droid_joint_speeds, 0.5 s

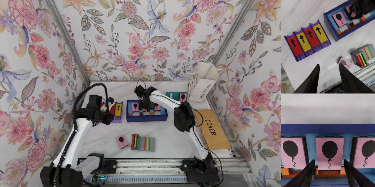R joints 42 136 121 -66 8 38, 385 12 75, 20 0 -98, 5 -100 1, 72. L joints -4 62 57 -58 11 20, 249 253 190, 43 -22 -88, -45 -89 0, 49. Camera -135 57 881, 64 0 -77, -1 -100 0

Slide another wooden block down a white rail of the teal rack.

[0.00, 0.00, 0.00, 0.00, 0.00, 0.00, 0.23, 0.00, 0.00, 0.00, 0.00, 0.00, 0.00, 0.47]
